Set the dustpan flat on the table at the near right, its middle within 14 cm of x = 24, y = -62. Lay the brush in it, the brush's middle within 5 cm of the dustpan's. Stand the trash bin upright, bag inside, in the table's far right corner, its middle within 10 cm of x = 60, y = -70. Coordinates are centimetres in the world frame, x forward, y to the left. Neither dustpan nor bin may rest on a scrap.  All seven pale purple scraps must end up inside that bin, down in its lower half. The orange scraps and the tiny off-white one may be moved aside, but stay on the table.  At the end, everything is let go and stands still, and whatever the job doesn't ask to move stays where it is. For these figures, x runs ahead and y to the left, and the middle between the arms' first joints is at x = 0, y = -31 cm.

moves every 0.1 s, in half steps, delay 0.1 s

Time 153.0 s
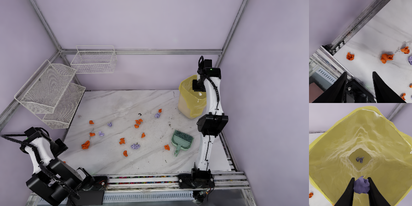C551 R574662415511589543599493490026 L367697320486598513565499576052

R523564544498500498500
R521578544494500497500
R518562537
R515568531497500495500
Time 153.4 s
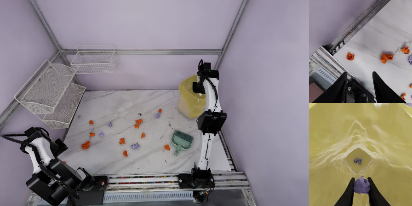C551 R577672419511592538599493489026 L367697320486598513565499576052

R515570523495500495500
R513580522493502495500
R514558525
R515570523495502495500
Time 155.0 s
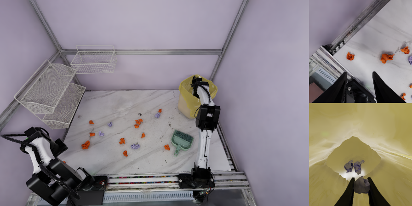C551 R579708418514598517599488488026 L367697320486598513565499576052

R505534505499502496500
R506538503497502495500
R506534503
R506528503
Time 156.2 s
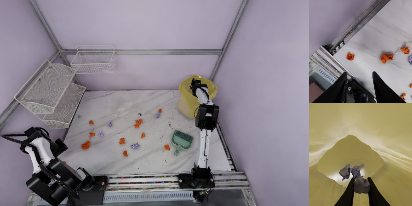C551 R581713419516598515598486488026 L367697320486598513565499576052

hold
hold
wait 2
R500498498500500500516
R500498498500500500516
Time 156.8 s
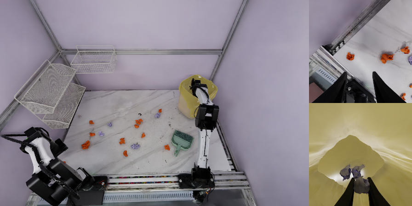C551 R580713419516598515598486488032 L367697320486598513565499576052

R500496500500500500509
R500494502
R500494502
R500494502
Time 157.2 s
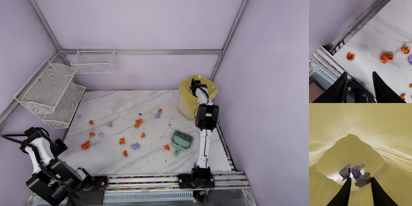C551 R580714418516598514598486488041 L367697320486598513565499576052

R497462508508502501500
R496432512514502502500
R491392517523504506500
R488356522531504507500
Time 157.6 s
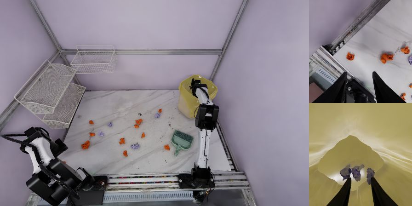C551 R580711419516597516598486487041 L367697320486598513565499576052

R486324524539506508500
R489352520533504507500
R487352516533506507500
R485354506531508511500
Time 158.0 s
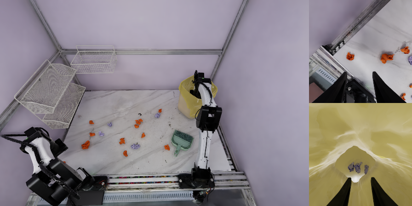C551 R579691423515594531598490482041 L367697320486598513565499576052

R484340499534510514500
R473326481536512514500
R475362478529510511500
R467360466529512511500
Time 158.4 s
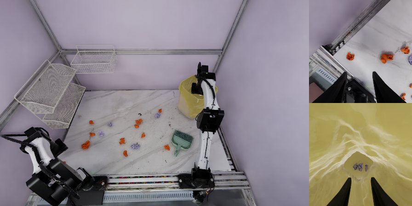C551 R578672423514590542597497475041 L367697320486598513565499576052

R447370453524514512518
R429370436520516513518
R420386428517516511516
R424410429513516508507
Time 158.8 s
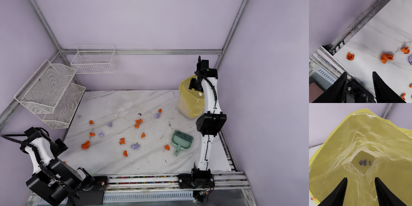C551 R567657416512587548595504470062 L367697320486598513565499576052

R436434431507518507500
R462460449503518507500
R463480454501518506500
R455490450499518504500
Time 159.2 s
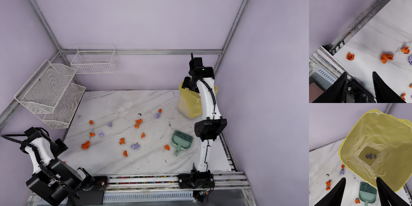C551 R557651407512587548593507465065 L367697320486598513565499576052

R442488442499516504500
R451476454503514505500
R457484455503516505500
R459498453501518504500
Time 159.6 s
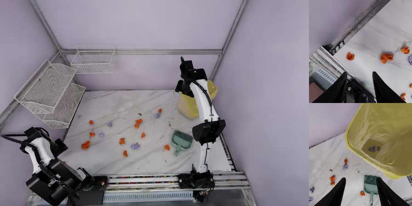C551 R546653400512589544592507461065 L367697320486598513565499576052

R452510448497518504500
R458502461501514504500
R459504463501516506500
R462510459499518506500
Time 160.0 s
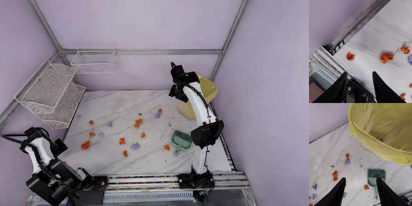C551 R537658393513592538590506456065 L367697320486598513565499576052

R453518454499518506500
R460510461501514504500
R459512465501514506500
R461512467503516507500
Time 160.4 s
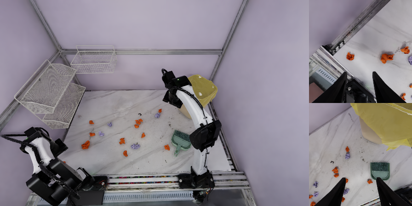C551 R529664385513594532587504451065 L367697320486598513565499576052

R453520462501516506500
R458514469501514506500
R458516471503514507500
R458520469501516508500
